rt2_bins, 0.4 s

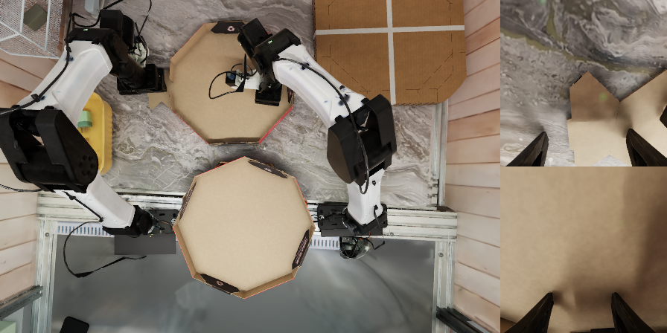R 370 -68 15, 0 0 -100, 99 -14 0, 60. L 388 274 15, -3 -4 -100, 3 -100 4, 75. Camera 139 -13 739, 2 0 -100, -3 -100 0

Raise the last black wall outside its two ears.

0 129 130 128 128 128 128 90 128 122 129 128 129 129 49
